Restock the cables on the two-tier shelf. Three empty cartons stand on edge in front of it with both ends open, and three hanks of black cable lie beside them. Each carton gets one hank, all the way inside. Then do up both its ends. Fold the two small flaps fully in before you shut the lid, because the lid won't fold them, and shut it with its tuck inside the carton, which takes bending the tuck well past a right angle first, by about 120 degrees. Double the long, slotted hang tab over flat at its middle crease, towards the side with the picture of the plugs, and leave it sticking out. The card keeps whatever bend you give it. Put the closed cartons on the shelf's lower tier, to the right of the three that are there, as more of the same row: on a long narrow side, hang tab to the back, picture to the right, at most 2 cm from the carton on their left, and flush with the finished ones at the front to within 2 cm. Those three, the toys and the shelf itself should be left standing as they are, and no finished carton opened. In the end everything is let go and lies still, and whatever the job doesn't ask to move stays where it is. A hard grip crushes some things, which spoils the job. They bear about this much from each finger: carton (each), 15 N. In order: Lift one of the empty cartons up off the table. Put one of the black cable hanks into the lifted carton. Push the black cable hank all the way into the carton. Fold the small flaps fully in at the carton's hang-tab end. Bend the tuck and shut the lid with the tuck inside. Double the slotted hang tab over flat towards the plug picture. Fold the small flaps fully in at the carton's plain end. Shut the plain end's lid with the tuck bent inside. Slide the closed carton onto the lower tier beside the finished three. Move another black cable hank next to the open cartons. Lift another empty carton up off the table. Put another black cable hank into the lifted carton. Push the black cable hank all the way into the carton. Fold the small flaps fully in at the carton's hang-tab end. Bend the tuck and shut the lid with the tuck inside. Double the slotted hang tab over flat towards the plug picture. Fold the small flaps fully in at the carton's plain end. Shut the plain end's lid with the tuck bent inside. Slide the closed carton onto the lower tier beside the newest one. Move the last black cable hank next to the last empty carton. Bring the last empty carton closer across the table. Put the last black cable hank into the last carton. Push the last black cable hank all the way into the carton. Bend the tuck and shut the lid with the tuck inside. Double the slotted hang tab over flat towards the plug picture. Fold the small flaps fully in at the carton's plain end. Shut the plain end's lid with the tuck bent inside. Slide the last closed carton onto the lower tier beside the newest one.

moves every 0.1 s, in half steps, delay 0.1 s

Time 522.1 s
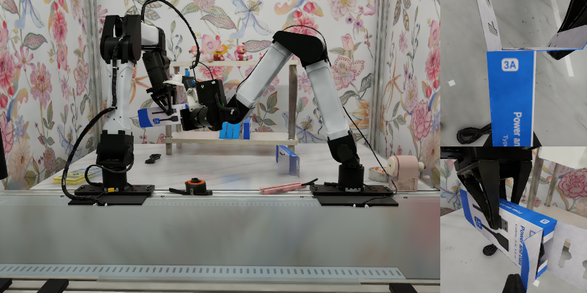C511 R468541582451513586586489551000 L458540596531594489467500405021

R543468520504502508500
R543470524504504508500
R539470512504506508500 L498500496
R534470498504506508500 L498500496
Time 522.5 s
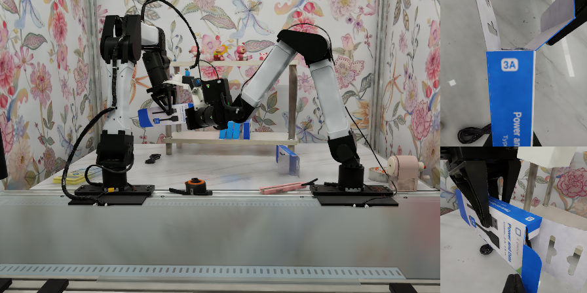C511 R471540583451513586586490551000 L458540596531595490468500405021

R529470485504504506500 L498500496
R531468477504504508500
R532470489504502508500
R528472501504500508500
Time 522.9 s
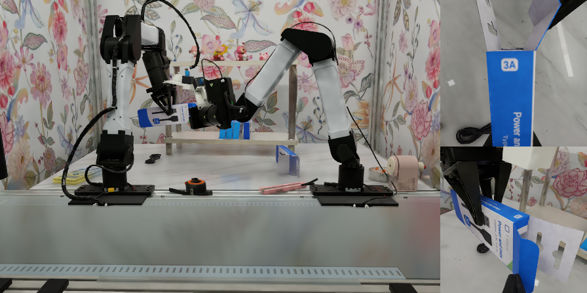C511 R474539581451512587586490550000 L457540595530595489468499405021

R525476515504500508500
R523478521504500506500
R517478527504500506500
R509478528504500506500
